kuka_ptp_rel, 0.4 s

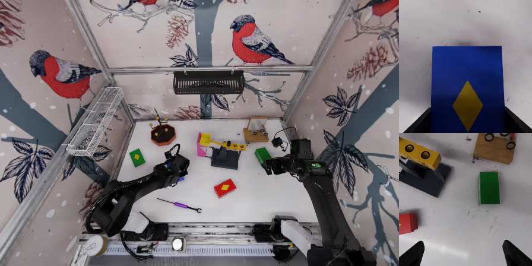R joints -4 58 60 -59 -11 -17, 257 -292 216, 55 15 -82, 26 -96 0, 89. L joints -33 83 40 -22 -24 -50, 294 193 64, 56 13 -82, 35 -93 9, 76. Camera -121 34 899, 64 2 -77, 1 -100 -2

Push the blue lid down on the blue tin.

R: GRIP(90.2)
L: PTP_REL {A1 0.02, A2 4.36, A3 4.36, A4 -4.95, A5 0.24, A6 -0.25}
L: GRIP(66.0)
